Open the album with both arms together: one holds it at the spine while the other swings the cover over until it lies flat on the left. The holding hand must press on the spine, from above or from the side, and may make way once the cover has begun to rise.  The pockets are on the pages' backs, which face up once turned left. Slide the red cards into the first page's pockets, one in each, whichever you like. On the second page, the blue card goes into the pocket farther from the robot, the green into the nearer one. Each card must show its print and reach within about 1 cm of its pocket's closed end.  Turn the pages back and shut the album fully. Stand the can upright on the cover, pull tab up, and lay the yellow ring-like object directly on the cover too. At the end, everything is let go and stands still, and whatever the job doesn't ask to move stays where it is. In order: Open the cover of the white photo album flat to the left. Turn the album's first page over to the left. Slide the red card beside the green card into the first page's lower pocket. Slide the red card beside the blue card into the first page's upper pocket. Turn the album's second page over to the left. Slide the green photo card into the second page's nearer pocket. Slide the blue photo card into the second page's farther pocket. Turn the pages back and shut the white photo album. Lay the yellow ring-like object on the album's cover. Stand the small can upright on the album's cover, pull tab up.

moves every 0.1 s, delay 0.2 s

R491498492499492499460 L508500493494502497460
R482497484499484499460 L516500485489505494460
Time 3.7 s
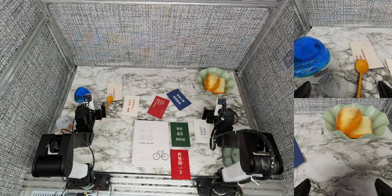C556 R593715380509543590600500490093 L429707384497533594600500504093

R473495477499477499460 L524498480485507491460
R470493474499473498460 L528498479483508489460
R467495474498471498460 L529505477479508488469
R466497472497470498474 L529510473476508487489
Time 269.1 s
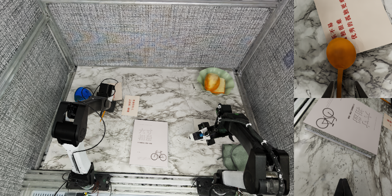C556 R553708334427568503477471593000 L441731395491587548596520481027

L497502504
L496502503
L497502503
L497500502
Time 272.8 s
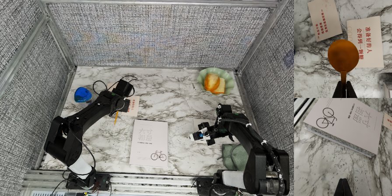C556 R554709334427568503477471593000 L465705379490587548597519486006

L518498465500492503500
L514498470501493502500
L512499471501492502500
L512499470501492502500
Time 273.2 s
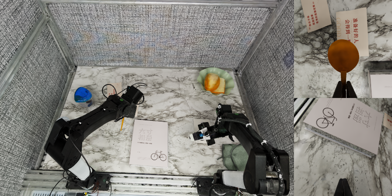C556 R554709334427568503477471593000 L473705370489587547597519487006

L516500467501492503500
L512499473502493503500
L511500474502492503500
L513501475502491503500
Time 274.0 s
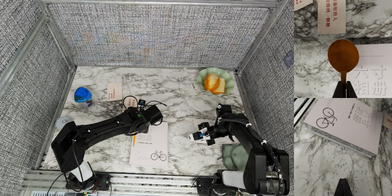C556 R554709334427568503477471593000 L488706351487588546598519491006

L509517483503493504500
L505520488503495503500
L497519496503495503500
L493521501503496503500
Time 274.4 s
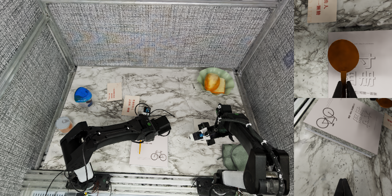C556 R554709334427568503477471593000 L494711344485588545598519494006

L492521502503497504500
L493517502503497504500
L493514502503497504500
L493512502503498504500
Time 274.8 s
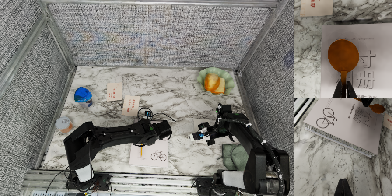C556 R554709334427568503477471593000 L495716343485588545598519496006

L491513502503498504500
L491511501503498504500
L491510501502498504500
L491510501502498505500
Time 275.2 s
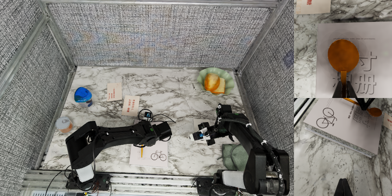C556 R554709334427568503477471593000 L495719343485588546598518497006

L491509501502498505500
L490508500502498505500
L490506500502498505500
L490504500502498505500
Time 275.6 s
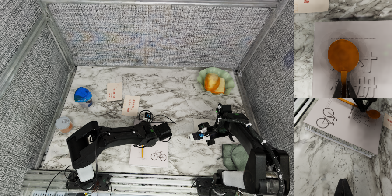C556 R554709334427568503477471593000 L495721343486588546598518497006

L490504500502498505500
L489504500502498505500
L490504500501499505500
L493502500501499504500
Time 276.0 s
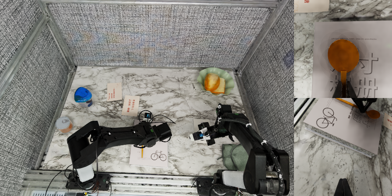C556 R554709334427568503477471593000 L495722343485587546598518498006

L496500500
L497500500
L498499500
hold
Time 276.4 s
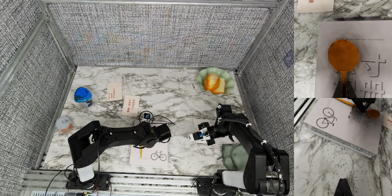C556 R554709334427568503477471593000 L493722344482586547598521499006

hold
hold
hold
hold
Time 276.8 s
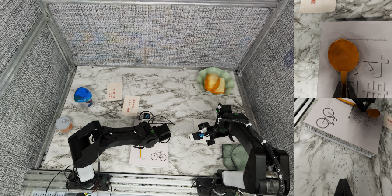C556 R554709334427568503477471593000 L493722344481586548598522499006

hold
L501500500500500499524
L501500500500500499524
L501500500500500499515
hold
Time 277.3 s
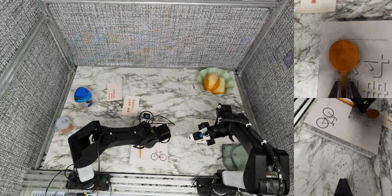C556 R554709334427568503477471593000 L493722344481586548597522499029

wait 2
L502497500
L502494499
L505483497
L508472495
L509473496
L505480497
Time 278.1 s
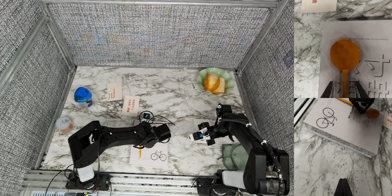C556 R554709334427568503477471593000 L493721343480586547597523500029

L499488497
L499490498
L501490499
L502490500
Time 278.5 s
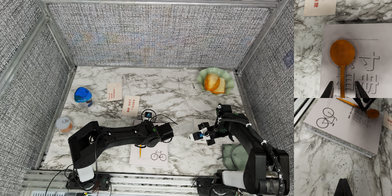C556 R554709334427568503477471593000 L494718343480586547597523499029

L503491500
L503494500
L502497500
hold
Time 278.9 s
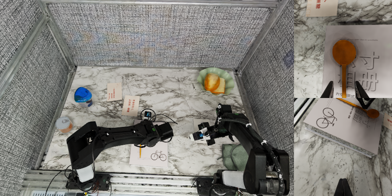C556 R554709334427568503477471593000 L494716343481586547598522500029

L498479501496507501540
L496457503493513501540
L480450505491519501540
L463455506489522503524
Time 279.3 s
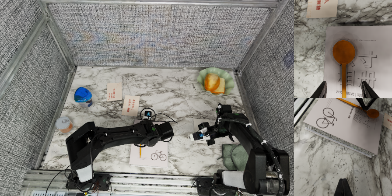C556 R554709334427568503477471593000 L495712342482586547598522497058

L449480502487523507514
L449500499487523509500
L453513497487523509500
L457514498488522507500
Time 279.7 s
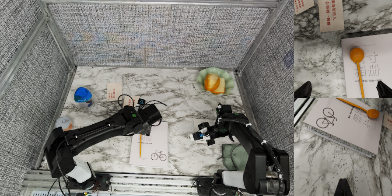C556 R554709334427568503477471593000 L482695347491590543596519480091

L460510500489522504500
L461509502490521503500
L462509502491522502500
L463510502491522502500
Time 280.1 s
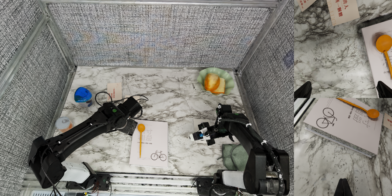C556 R554709334427568503477471593000 L468697348492593536592521467091

L463510502491523501500
L464509502491523501500
L464510502490524501500
L464510501490524501500
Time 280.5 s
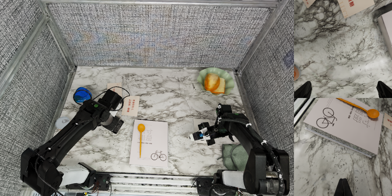C556 R554709334427568503477471593000 L453697350494595531587520454091

L465509502491524500500
L465508503491524500500
L466507506492524499500
L465505508493524498500
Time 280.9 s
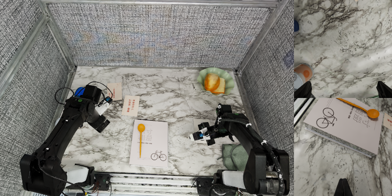C556 R554709334427568503477471593000 L438698351495597523579518441091

L465504509493524498500
L465505509493523498500
L464505508493523498500
L463506507494523498500
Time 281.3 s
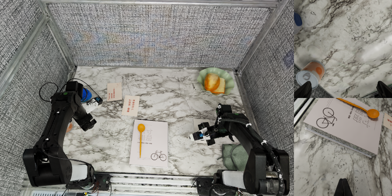C556 R554709334427568503477471593000 L423698353497599515569513429091

L463506507494522497500
L463506507494522497500
L463507507493522497500
L462507506493521497500
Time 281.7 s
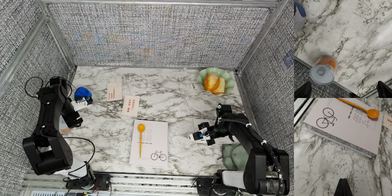C556 R554709334427568503477471593000 L407698356497600508556508418091

L465511505493520497500
L469514503494518497500
L475516501494515497500
L482514500495512498500
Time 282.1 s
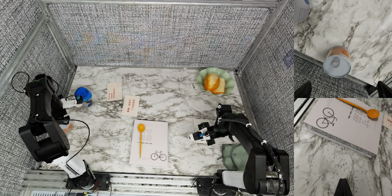C556 R554709334427568503477471593000 L396699359498600504545504411091

L488516500496509498500
L493518500498507498500
L495520500498505497500
L495521501499503497500
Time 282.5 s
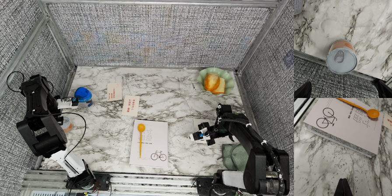C556 R554709334427568503477471593000 L390701359498600500536501407091

L496523500498502497500
L497524499498502496500
L497524499498502496500
L497523499498502496500
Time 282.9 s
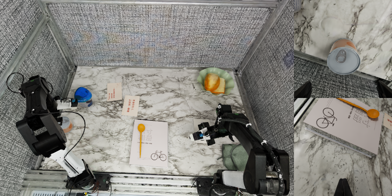C556 R554709334427568503477471593000 L388703360497600501535501406091

L499520499498502497500
L500517499499502497500
L501515499499502497500
L501514498498502496500
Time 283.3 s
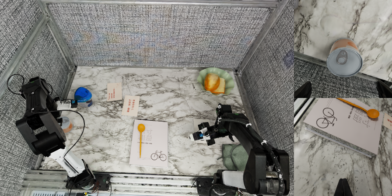C556 R554709334427568503477471593000 L387706360497600500535501406091

L502513498498502496500
L502513498498501496500
L502512498499501497500
L502508499499501497500
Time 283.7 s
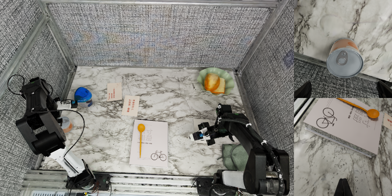C556 R554709334427568503477471593000 L387707359498600499534500406091

L502503501
L501501502
L501499502
L500498502
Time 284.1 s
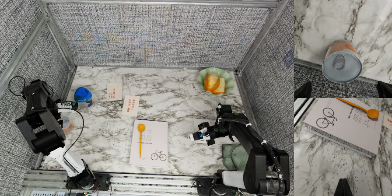C556 R554709334427568503477471593000 L387710359500600498533498406091

L500498501
L499498501
L499498501
L499498501
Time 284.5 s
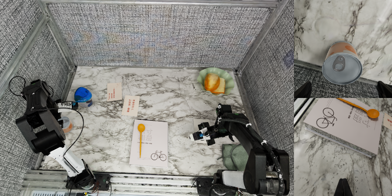C556 R554709334427568503477471593000 L388710359501600498533498406091

L499498501
hold
hold
hold
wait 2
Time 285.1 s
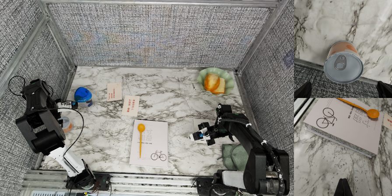C556 R554709334427568503477471593000 L387709359500600499533499406091

L500511499
L499520500
L499521500
L499524499
L499522500
L499521500
L499517500
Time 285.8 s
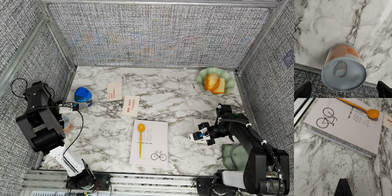C556 R554709334427568503477471593000 L387715359501600498533498406091

L499515500
L500514499
L501515498
L501515497
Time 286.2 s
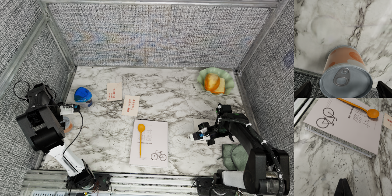C556 R554709334427568503477471593000 L387718360500600499533499406091

L501515498
L501514498
L501511498
L501508498
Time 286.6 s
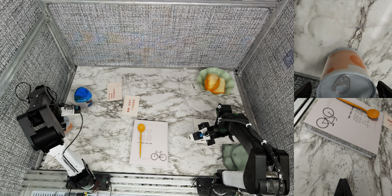C556 R554709334427568503477471593000 L387721360500600499533499406091

L501507497
L501506497
L502506496
L501505497
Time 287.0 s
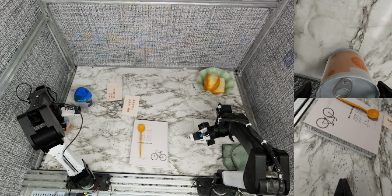C556 R554709334427568503477471593000 L387722360500600499533499406091

L501503498
hold
L500501500500500500495
L500500500500500500495
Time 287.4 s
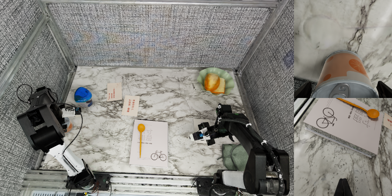C556 R554709334427568503477471593000 L387723359500600499533498406091

L500500500500500500490
L500500500500500500490
L500500500500500500490
L500500500500500500490
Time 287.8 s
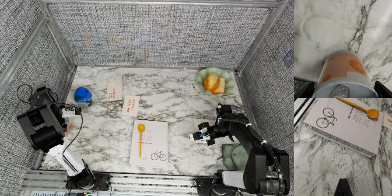C556 R554709334427568503477471593000 L387723359500600499533499406080

L500500500500500500490
L500500500500500500490
L500500500500500500495
L500500500500500500495
